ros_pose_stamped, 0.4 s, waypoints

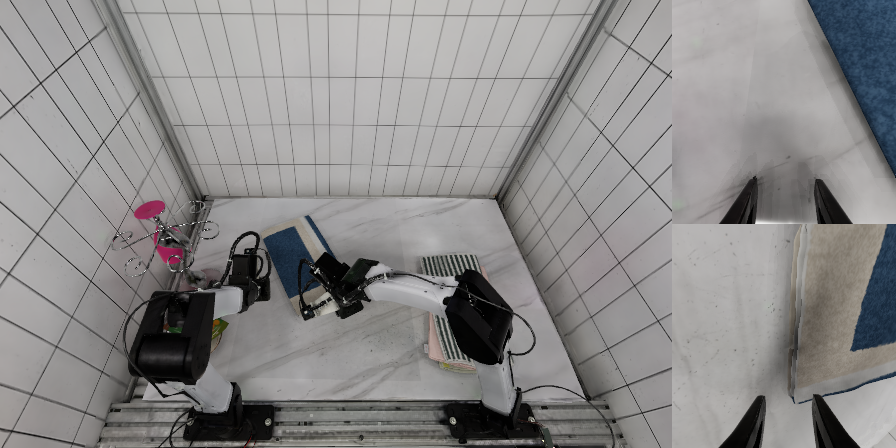R 285 47 64, 32 12 -94, 84 42 34, 34. L 353 296 19, 57 4 -82, 7 -100 0, 38. Camera -126 63 879, 65 -1 -76, -1 -100 0
right_pose: {position: {x: 0.2849, y: 0.0473, z: 0.0638}, orientation: {x: 0.519, y: 0.837, z: 0.139, w: 0.104}}
right_gripper: {position: 0.0337}
left_pose: {position: {x: 0.3529, y: 0.2965, z: 0.0188}, orientation: {x: -0.954, y: -0.034, z: -0.298, w: 0.010}}
left_gripper: {position: 0.0380}

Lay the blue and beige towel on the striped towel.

right_pose: {position: {x: 0.2925, y: 0.0640, z: 0.0709}, orientation: {x: 0.515, y: 0.833, z: 0.171, w: 0.108}}
right_gripper: {position: 0.0345}
left_pose: {position: {x: 0.3507, y: 0.2958, z: 0.0163}, orientation: {x: -0.956, y: -0.032, z: -0.293, w: 0.011}}
left_gripper: {position: 0.0368}
